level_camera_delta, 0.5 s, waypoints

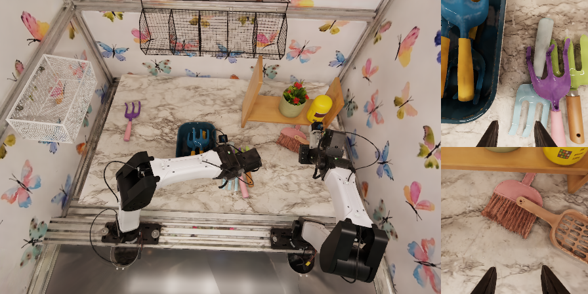R 343 786 416, 0 78 63, 100 1 -2, 46. L 31 809 355, -5 89 46, 99 0 11, 38. Camera 914, 2 88 48, 100 -2 0

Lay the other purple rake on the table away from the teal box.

R500500500500500500501 L580535431500494502500
